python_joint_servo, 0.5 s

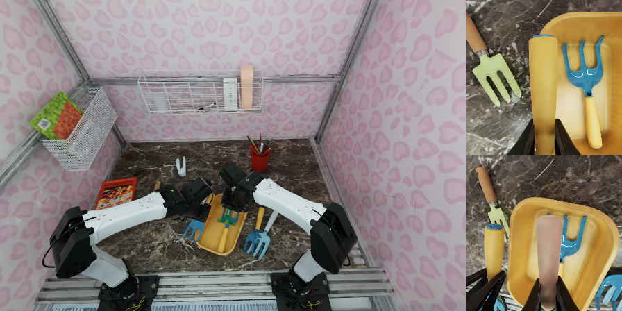R joints 44 87 69 -51 -4 57, 241 -62 137, 22 30 -93, -18 -92 -34, 16. L joints -52 88 64 -45 -7 -28, 227 46 111, 32 -21 -92, -40 -92 7, 18. Camera -152 -79 873, 66 0 -75, -2 -100 -2
right.servo_j([0.765, 1.516, 1.205, -0.890, -0.065, 0.993])
right.gripper.move(0.016)
left.servo_j([-0.913, 1.535, 1.113, -0.781, -0.122, -0.489])
left.gripper.move(0.018)

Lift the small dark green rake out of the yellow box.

right.servo_j([0.415, 1.364, 1.046, -0.761, -0.464, 0.687])
right.gripper.move(0.000)
left.servo_j([-1.044, 1.796, 1.297, -0.762, -0.243, -0.700])
left.gripper.move(0.000)
